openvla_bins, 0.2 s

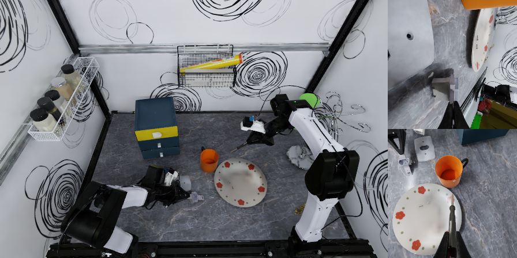R 237 52 844, -60 48 64, 7 -76 64, 9. L -30 285 851, 83 27 49, 54 -60 -58, 4. Camera 886, 1 -64 -77

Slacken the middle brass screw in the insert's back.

128 128 128 128 128 128 0 128 127 129 129 127 128 0
